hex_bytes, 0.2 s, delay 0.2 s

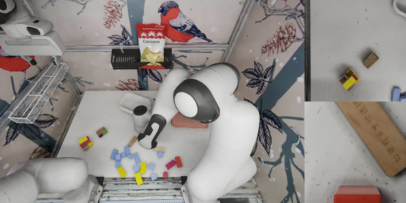R -66 829 405, -1 100 -1, -37 1 93, 44. L -414 302 456, 0 100 -3, 100 0 -1, 78. Camera 881, 0 76 65, 100 0 0

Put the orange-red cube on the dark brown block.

7FE7FF834800800800640800800800800800800000
